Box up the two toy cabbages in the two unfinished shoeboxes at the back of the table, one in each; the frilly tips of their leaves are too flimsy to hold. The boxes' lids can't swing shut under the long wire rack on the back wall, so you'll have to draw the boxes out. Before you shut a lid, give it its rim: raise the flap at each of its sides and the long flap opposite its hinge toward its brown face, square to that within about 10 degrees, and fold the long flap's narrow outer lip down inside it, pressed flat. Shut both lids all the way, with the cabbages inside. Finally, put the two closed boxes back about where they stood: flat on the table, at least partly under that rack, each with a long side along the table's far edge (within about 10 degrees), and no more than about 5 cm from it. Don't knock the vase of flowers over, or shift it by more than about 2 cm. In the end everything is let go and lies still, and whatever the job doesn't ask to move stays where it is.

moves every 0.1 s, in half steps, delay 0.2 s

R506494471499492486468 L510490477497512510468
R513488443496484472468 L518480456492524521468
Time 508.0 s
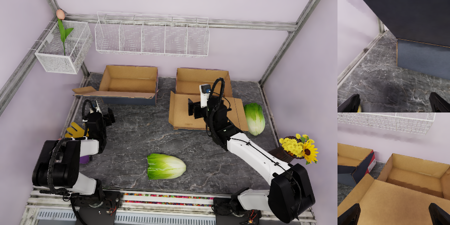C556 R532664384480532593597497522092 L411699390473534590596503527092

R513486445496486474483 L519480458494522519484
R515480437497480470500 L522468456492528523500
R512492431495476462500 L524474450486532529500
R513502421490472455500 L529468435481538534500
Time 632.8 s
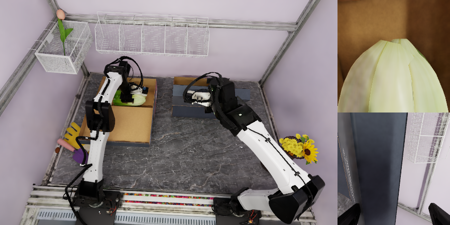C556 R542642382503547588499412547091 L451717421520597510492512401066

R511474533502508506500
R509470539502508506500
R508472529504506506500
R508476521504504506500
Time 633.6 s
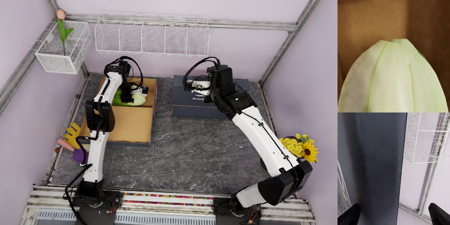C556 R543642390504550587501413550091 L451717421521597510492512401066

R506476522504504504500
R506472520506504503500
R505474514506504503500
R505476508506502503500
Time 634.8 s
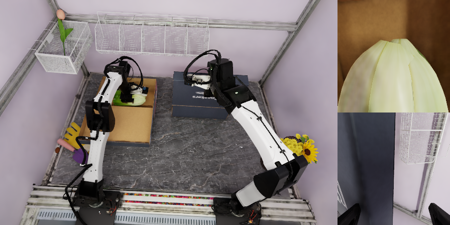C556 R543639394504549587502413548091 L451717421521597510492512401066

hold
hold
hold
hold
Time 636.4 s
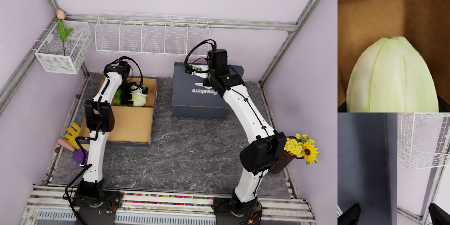C556 R548648415510551585506414551091 L450715420521597510492512401091

R494550549498494504500 L500394500524500496500
R496554545499498508500 L499392494522500494500
R495550541501500512500 L498396494522500494500
R497560536500504518500 L494400476522500496500
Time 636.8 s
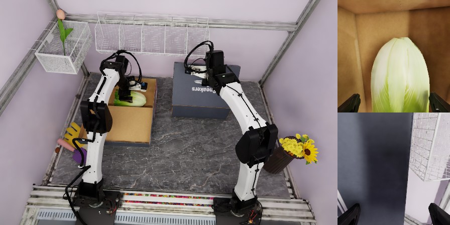C556 R549657423510553584507415552091 L451702420522596519492521403091

R501568530498508524500 L488408453520500498500
R500572524496508526500 L485414441518500498500
R502580518494510527500 L483416443522500500500
R499580514492510527500 L481430441522500500500
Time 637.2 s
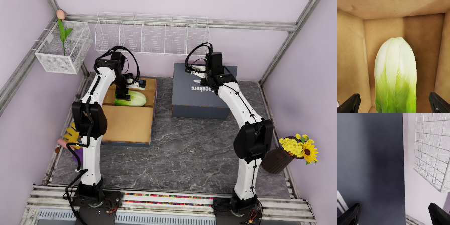C556 R550665428510553584519416551091 L449690412523594524493527404091

R499578510492510527500 L478446432518500502500
R497562506494506521500 L482458455516500503500
R496558502494504519500 L484458457516498505500
R496558502496504518500 L484460449516498505500
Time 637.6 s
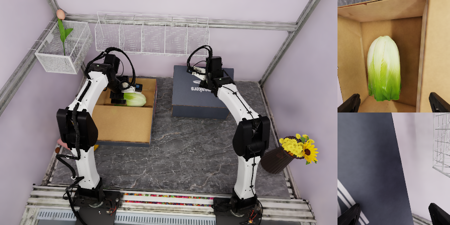C556 R552672430510555583530419551091 L447684401523593527492530405091

R496564502496506520500 L480464427514498505500
R494556501493504515500 L485462445514500503500
R494556501495504514500 L485458447516500503500
R494552501495502514500 L487466441514500505500
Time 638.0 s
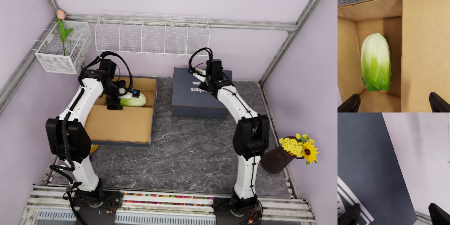C556 R552677431509556582539422549091 L445680391522593531492533406091

R498556498495504514500 L483474421513500507500
R496548498495502512500 L487474443512500505500
R496550498495502512500 L489472443514500505500
R496554498495502512500 L489480437512500505500
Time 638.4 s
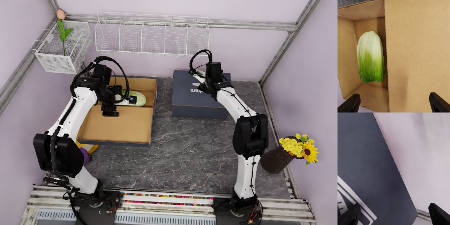C556 R553681431509556582545424547091 L443677381520592535491537407091

R496558498495502512500 L487486417511500507500
R496552496495502510500 L491482439510500505500
R494544497495500506500 L494486434510500505500
R494534497494498504500 L494496428508500505500
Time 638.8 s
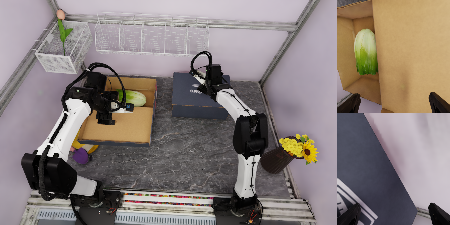C556 R553684431509556582550426545091 L441674370518590539491541409091

R494530497496496502500 L492504410509498507500
R494530495494496502500 L494496434508498505500
R494520478495500508500 L493504436510496505500
R497506462495506514500 L492520432508496505500
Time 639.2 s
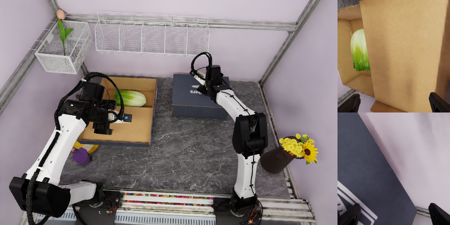C556 R553685432508556582551427545091 L440672359517589542488544411091

R500486450498510518500 L493532418509496507500
R500482454497508514500 L495516442510496505500
R501466444498510518500 L494534458512494505500
R503452436500512524500 L495560468511492507500
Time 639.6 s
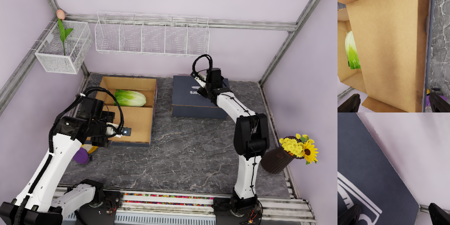C556 R554687427508558581558431543091 L440675347515588545486547413091

R502436426500516528500 L499578466513494509500
R499438444504512522500 L501574488521494506500
R495452466505506514500 L503570514528492502500
R492476479501502506500 L502564528528492500500
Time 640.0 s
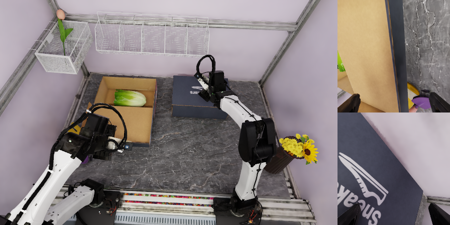C556 R555682420508559581568438538091 L440688339511588546482547414091

R493492483 L507536534542496494500
R491488485 L509508537553500489500
R491486487 L509490537561504485500
R493486489 L509476537565508484500
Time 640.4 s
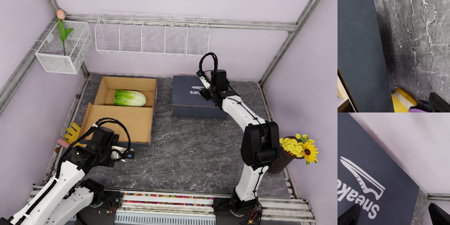C556 R555681419508559581570440537091 L440699340511581558482559421091

R497484490 L510474545563510487500
R501484494 L511476553561510487500
R502490498 L510456567559510487500
L515434577559510485500
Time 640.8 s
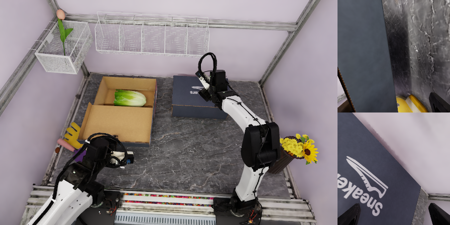C556 R554679417507559581570440538091 L440699344517564575483577438091

R500504500 L517400563551510486500
R500504500 L519382541541508488500
L516392523531506491500
L512382519527502492500
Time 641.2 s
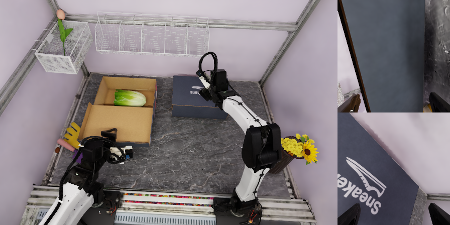C556 R554679417507558581570440538091 L440693351521550584486587452091

L505394516520500494500
L505410514514500497500
L504408518512496497500
L502408520510494497500
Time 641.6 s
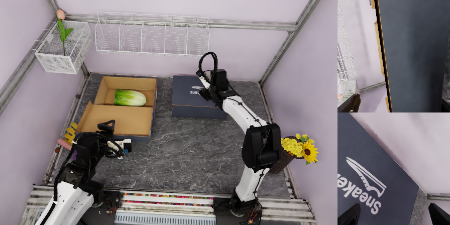C556 R554679417507558581570440538091 L441677354522542588488591460091

L500414522510494497500
L496410528508490497500
L497412534506490498500
L497424530506490496500
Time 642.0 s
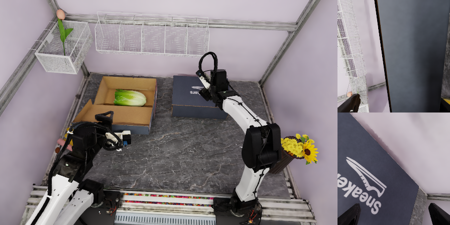C556 R554679417507559581570440538091 L442665357521542588487591460091

L497424536506490496500
L495424541504488496500
L495432535506490496500
L497434538506488496500
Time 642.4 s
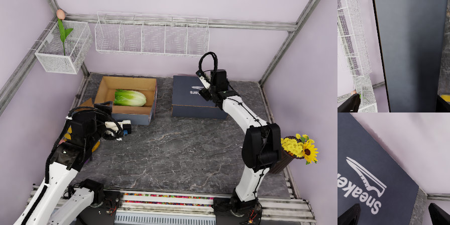C556 R554679417507559581570440538091 L442656363518545588487589457091

L495442541504488496500
L496428550506486496500
L495426555508484495500
L495436555508484495500
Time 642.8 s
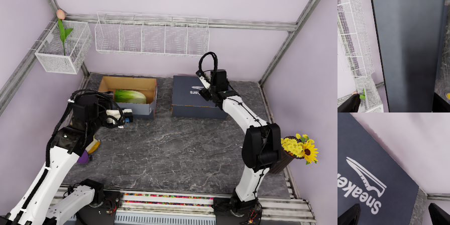C556 R554679417507559581570440538091 L443649371515548586488587453091

L493444555508484495500
L493452557506484496500
L491456559505482494500
L489464539507486493500
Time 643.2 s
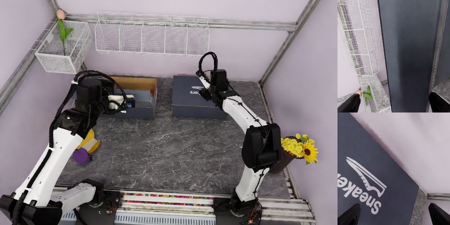C556 R554679417507559581570440538091 L443643381510550586490587451091

L489470535508488495500
L491472533508490495500
L493468541510490495500
L493472531510490495500
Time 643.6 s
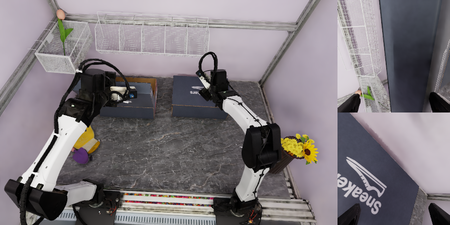C556 R554679417507559581570440538091 L444642388507552585491586449091

L492472525510492495500
L492470523512492495500
L492470523512494495500
L492472523512494495500
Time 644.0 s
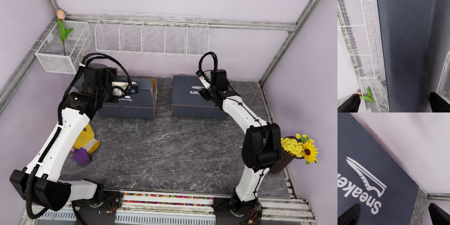C556 R554679417507559581570440538091 L444642392506552585492585448091

L492470525512494495500
L494468527512494495500
L494468523512494495500
L495470516512496495500
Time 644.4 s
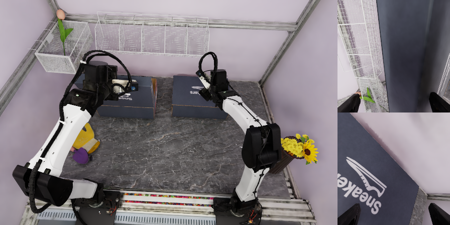C556 R554679417507559581570440538091 L443642394505553585492585447091

L495470510512496495500
L495472508512496495500
L497472506512496495500
L497472506512496495500
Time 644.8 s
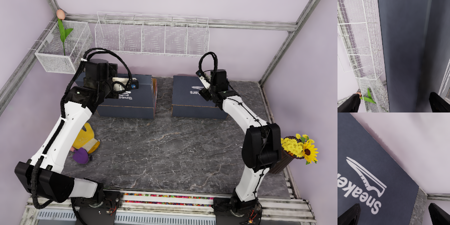C556 R554679417507559581570440538091 L443642395505553585492585447091

L495472506512496495500
L497472506512496495500
L497474506510496495500
L496478504508498495500
L498484500506498498500
L498492498
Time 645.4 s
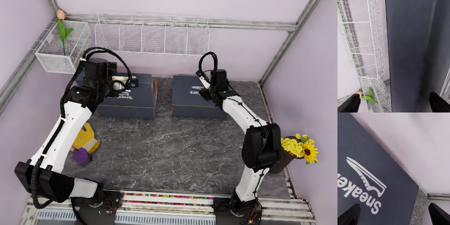C556 R554679417507559581570440538091 L443639397505550587495587451091

L500498496
L500498496
L500500496
L502500496
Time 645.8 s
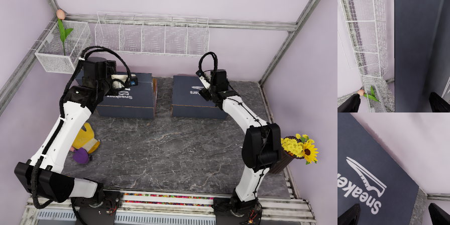C556 R554679417507559581570440538091 L443638397505549587496587452091

hold
L500504498
L502504498
L502506498
L502506498
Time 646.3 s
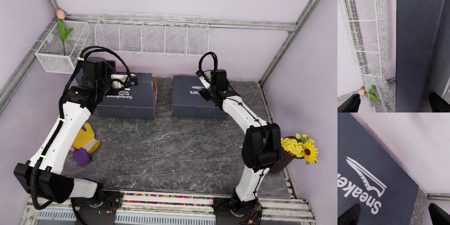C556 R554679417507559581571440538091 L443638397505548588496588452091

L500506498
R486506475501508512500 L500514520
R474512448502514522500 L502522542496500500500
R471508440500516526500 L502524550
R470480434507522532500 L502532566494500502500
R475454436515530537500 L502530572
R483456441515530535500 L502522566
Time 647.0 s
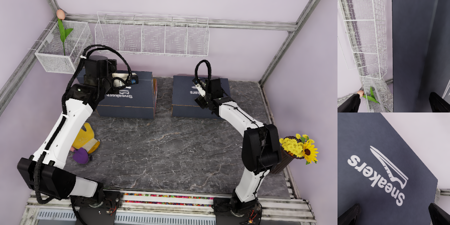C556 R548687407505564577577449537091 L443642403503551586496586449091

R479468438513530537500 L504528572500502500500
R481478437511532539500 L506534576
R485482443509530535500 L506530570500504500500
R488494453511530537500 L506544570498504500500
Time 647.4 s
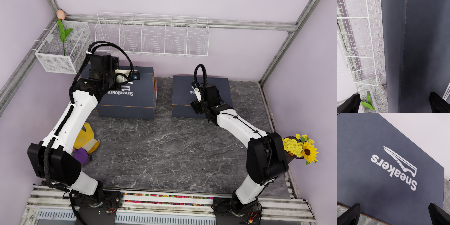C556 R543687397504563578587459529091 L443645411502551586496586449091

R493506460511534539500 L506550572
R499512468511532535500 L506544566498504500500
R500524480511530535500 L503556560498502496500
R503530494513530537500 L499560554497498490500
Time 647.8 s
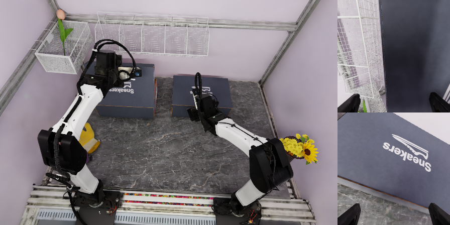C556 R539693389504564577594472518091 L443653420502553585496585447091

R506538499515530537500 L498562550497496486500
R505550508513530535500 L494576547494492480500
R503564514511530535500 L493588541492488475500
R501556516511526531500 L493586533492488475500
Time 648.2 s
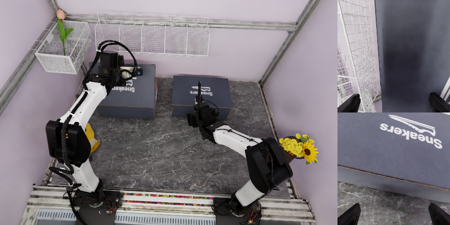C556 R540702386504563578599486506091 L443659427502553584501584446091

R505530534512520525500 L490596527490486471500
R505502556514516519500 L490602525487484467500
R508484576513510515500 L488602521489482467500
R512474589511508511500 L489600517489482467500
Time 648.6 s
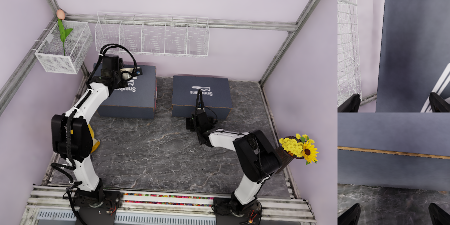C556 R539714388505564577600495498091 L441669430502555583516582445092

R514468593511504509500 L491592513492484471500
R514472589508502505500 L493582513494486472500
R515478581506500503500 L493576513496488476500
R516480575 L493576511496488476500
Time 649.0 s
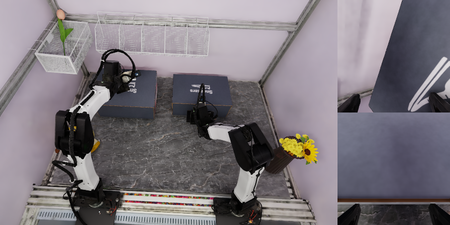C556 R541713400505561579600500494091 L439680431502557582532577445092

R515482561 L497564508495492482500
R515484553 L499550506495496488500
R511486535 L495522482495494482500
R508488523 L488502457494488476500
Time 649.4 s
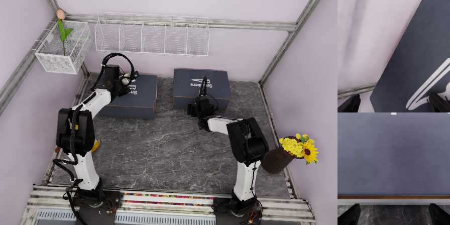C556 R543712410504560580600501494091 L438685432502557582541574447092

R505480488 L482484433493482468500
R504472457 L481454423497478464500
R503468446 L484448433499480466500
R503440438 L490476457498488476500
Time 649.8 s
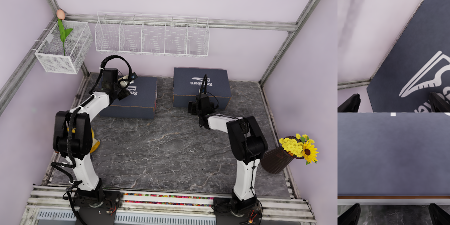C556 R544714409504561579600501495091 L436683425503558581554568450092

R499416442508502501500 L494510476493494487500
R505410435506504501500 L497536486487498493500
R508432453504506502500 L497536490488500495500
R510438453500508500500 L497532492490500497500
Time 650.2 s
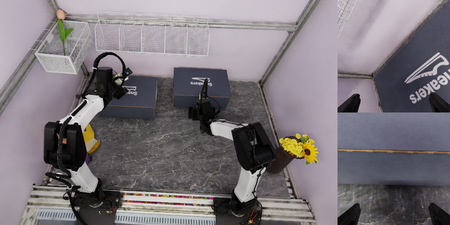C556 R542706399502560580600501497091 L435676420503555583562564455092

R512442447498508498500 L498530494492502499500
R513436437496506498500 L498528494492502499500
R514440449500506500500 L500522496494502499500
R516446456500508500500 L502514500
